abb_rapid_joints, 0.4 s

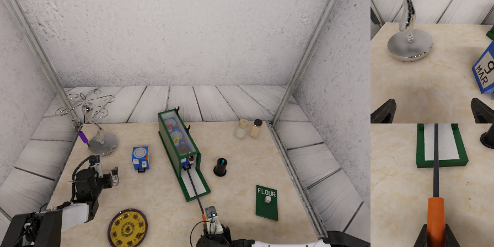R joints 77 67 23 -16 42 50, 162 -106 57, 73 20 -65, 26 -96 0, 20. L joints 4 88 26 35 2 0, 395 328 85, 90 3 -44, 4 -100 2, 94. Camera -75 5 863, 69 -4 -72, -4 -100 2
T_ROB_R: MoveAbsJ [76.5,67.2,22.6,-16.3,41.6,49.7], vmax, fine, tool0;
T_ROB_R: g_MoveTo 19.7;
T_ROB_L: MoveAbsJ [4.1,87.9,26.5,35.2,1.9,-0.3], vmax, fine, tool0;
T_ROB_L: g_MoveTo 93.7;

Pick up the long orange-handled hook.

T_ROB_R: MoveAbsJ [76.5,67.2,22.6,-15.4,41.6,49.7], vmax, fine, tool0;
T_ROB_R: g_MoveTo 0.0;
